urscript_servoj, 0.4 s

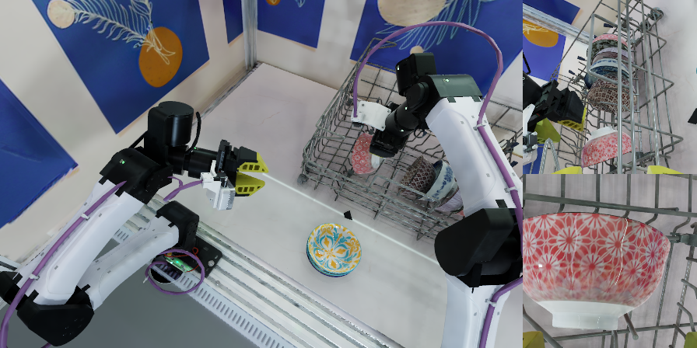R joints 35 132 139 -71 1 -65, 445 1 179, 35 24 -90, 91 13 39, 55. L joints -1 21 35 -40 59 86, 140 158 259, 44 -87 -23, -52 -3 -86, 24. Camera -119 -10 707, 48 31 -82, 54 -84 -1
servoj([0.6158, 2.3120, 2.4207, -1.2374, 0.0103, -1.1352]) # right
rq_move(105) # right
servoj([-0.0244, 0.3626, 0.6066, -0.6932, 1.0264, 1.4938]) # left
rq_move(190) # left

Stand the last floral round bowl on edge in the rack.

servoj([0.6165, 2.2458, 2.3997, -1.1637, 0.0551, -1.0725]) # right
rq_move(109) # right
rq_move(189) # left
